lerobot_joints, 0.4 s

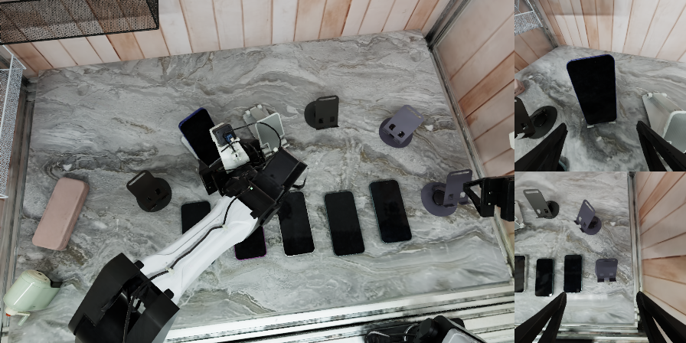R joints -38 73 67 -59 -18 -33, 264 -440 201, 51 2 -86, -2 -100 -3, 93. L joints -47 127 92 -30 -60 -57, 432 49 109, 78 43 -45, 44 -89 -9, 93. Camera 151 2 771, 33 -4 -94, -13 -99 -1
{"right_j1.pos": -37.7, "right_j2.pos": 73.3, "right_j3.pos": 66.6, "right_j4.pos": -58.6, "right_j5.pos": -18.2, "right_j6.pos": -32.5, "right_grip.pos": 100, "left_j1.pos": -47.0, "left_j2.pos": 126.7, "left_j3.pos": 92.1, "left_j4.pos": -30.4, "left_j5.pos": -60.2, "left_j6.pos": -56.5, "left_grip.pos": 100}

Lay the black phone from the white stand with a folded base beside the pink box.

{"right_j1.pos": -37.7, "right_j2.pos": 73.3, "right_j3.pos": 66.6, "right_j4.pos": -58.6, "right_j5.pos": -18.2, "right_j6.pos": -32.5, "right_grip.pos": 100, "left_j1.pos": -46.9, "left_j2.pos": 127.2, "left_j3.pos": 91.8, "left_j4.pos": -29.5, "left_j5.pos": -61.4, "left_j6.pos": -56.7, "left_grip.pos": 100}
